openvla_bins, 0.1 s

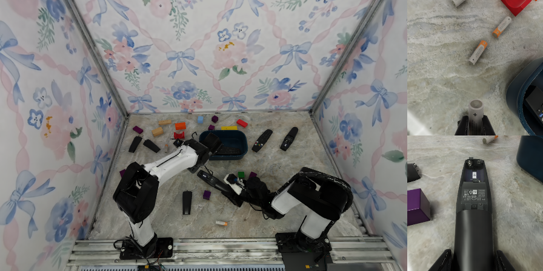R 107 247 896, -71 -6 70, 55 -67 50, 39. L -50 113 891, -23 16 96, 66 -70 27, 13. Camera 882, -2 -61 -80

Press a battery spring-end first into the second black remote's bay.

128 128 128 128 128 128 0 135 134 129 129 128 128 0
